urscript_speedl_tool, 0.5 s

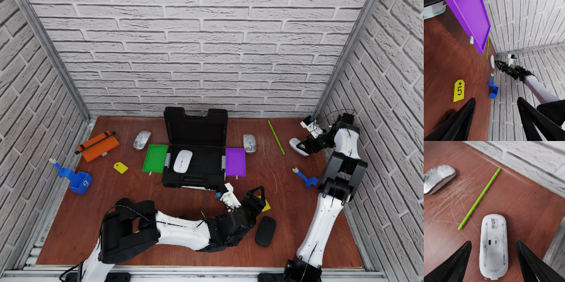R 428 824 672, -42 75 52, 78 1 62, 72. L 161 740 367, 53 23 82, 29 -95 9, 72. Camera 881, 1 77 63, 100 -2 0

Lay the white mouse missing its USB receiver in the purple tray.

speedl(in_tool([0.000, -0.002, 0.001, 0.00, 0.00, 0.00]), a=5) # right
rq_move(57) # right
speedl(in_tool([-0.021, 0.000, -0.016, -0.20, -0.03, -0.35]), a=5) # left
rq_move(52) # left
